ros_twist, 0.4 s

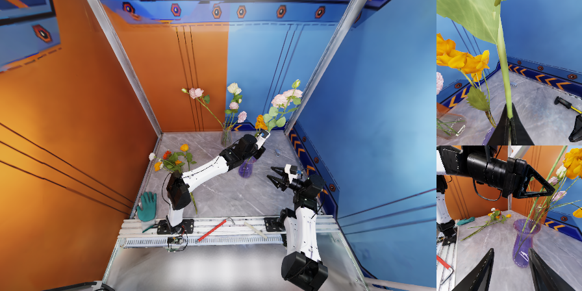R 198 -219 252, 57 82 -1, 82 -57 1, 55. L 326 -182 335, 60 -76 -27, -80 -59 -11, 4. Camera -133 59 878, 64 -1 -77, -2 -100 -1

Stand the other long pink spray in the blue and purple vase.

right_twist: {linear: {x: 0.000, y: 0.000, z: 0.000}, angular: {x: 0.00, y: 0.00, z: 0.00}}
right_gripper: {position: 0.055}
left_twist: {linear: {x: 0.000, y: -0.001, z: -0.066}, angular: {x: 0.04, y: -0.01, z: 0.00}}
left_gripper: {position: 0.000}
